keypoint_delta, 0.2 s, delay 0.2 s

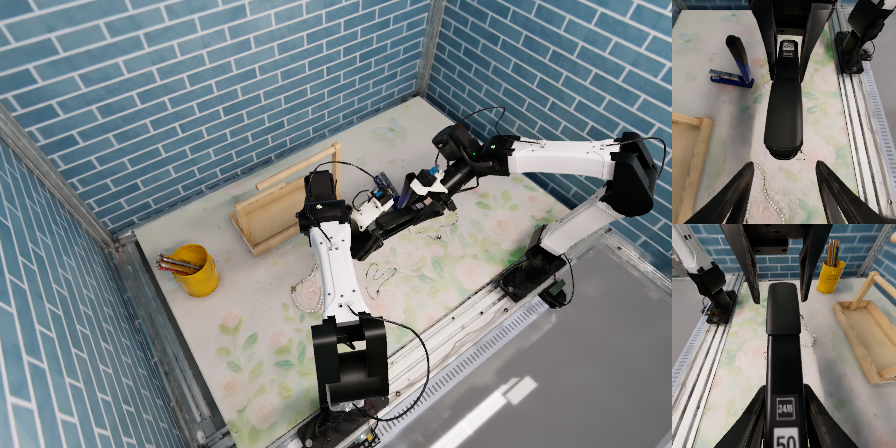R 177 739 553, -74 50 -45, -53 -1 85, 35. L 73 719 484, 56 73 39, 58 -1 -81, 59. Camera 934, 0 81 58, 100 0 0

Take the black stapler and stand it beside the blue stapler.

R545483513452499586500501532 L485480482503500492501501501
